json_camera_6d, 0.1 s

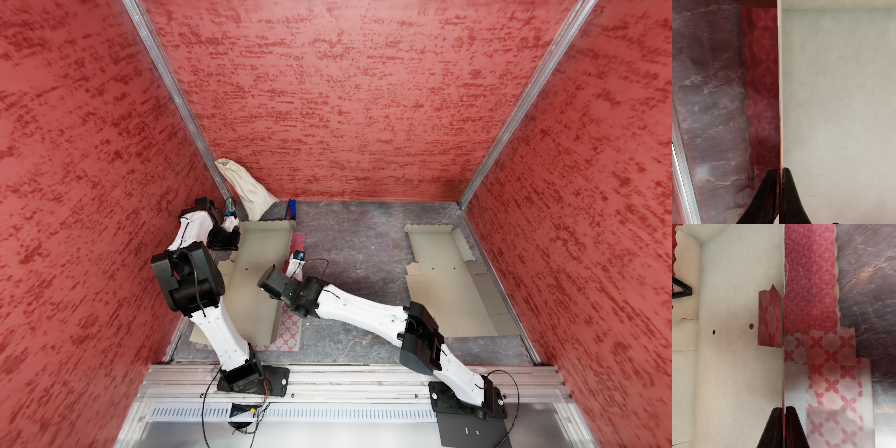R -166 195 719, -38 5 92, 89 30 35, 2. L -387 92 847, 6 47 88, 100 -3 -5, 2. Camera 800, 1 -63 -77
{"right": {"position": [-0.166, 0.195, 0.719], "rotation": [0.258, -0.954, 0.156, 0.887, 0.298, 0.353], "gripper": 0.002}, "left": {"position": [-0.387, 0.092, 0.847], "rotation": [-0.003, -0.882, 0.471, 0.998, -0.032, -0.054], "gripper": 0.002}}

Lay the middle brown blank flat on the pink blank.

{"right": {"position": [-0.163, 0.220, 0.746], "rotation": [0.251, -0.955, 0.155, 0.906, 0.288, 0.310], "gripper": 0.000}, "left": {"position": [-0.377, 0.109, 0.868], "rotation": [0.003, -0.869, 0.494, 0.992, -0.059, -0.110], "gripper": 0.000}}
